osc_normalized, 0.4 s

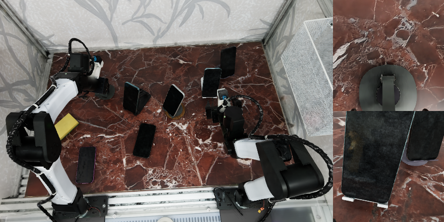R 381 -267 77, 92 -1 -40, 6 -98 18, 91. L 493 247 74, 45 -12 -89, -25 -97 1, 58. Camera 13 -34 864, 39 0 -92, -5 -100 -2

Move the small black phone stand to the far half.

[0.000, 0.000, 0.000, 0.000, 0.000, 0.000, -1.00, 0.000, -0.002, -0.012, 0.000, 0.005, -0.001, -0.99]
